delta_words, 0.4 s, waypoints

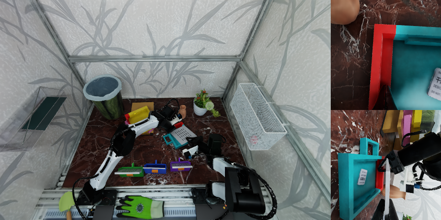R 140 781 411, -67 35 65, -18 -93 32, 4. L 50 869 543, 42 88 24, 50 0 -86, 0. Camera 893, 0 77 64, 100 0 0

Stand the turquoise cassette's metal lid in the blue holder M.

R left 2 up 6 near 1 ccw 1 close 4 L right 2 up 6 away 2 tipright 1
